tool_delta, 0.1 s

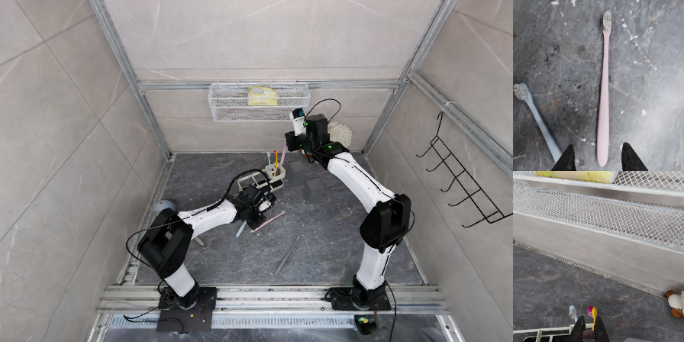R 126 549 657, -42 40 81, 90 7 43, 9. L 6 801 417, 35 90 27, 57 3 -82, 33. Camera 877, 0 76 65, 100 1 0

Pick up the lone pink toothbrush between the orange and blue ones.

R491502513500498501491 L496504505497497502501
